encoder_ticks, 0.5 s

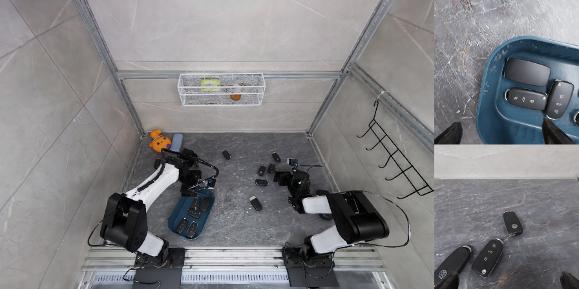R joints 7 89 18 50 7 2, 379 -282 99, 93 -1 -36, -1 -100 1, 91. L joints -21 87 62 -55 13 78, 264 163 118, 8 -30 -95, -98 15 -12, 72. Camera -118 71 887, 65 0 -76, 0 -100 0
2127,3060,2257,2616,2125,2076,91,1806,3033,2757,1422,2197,2938,72

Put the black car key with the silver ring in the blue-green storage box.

2060,3364,2978,1886,2013,1943,68,1824,3216,2972,1345,2042,2245,68
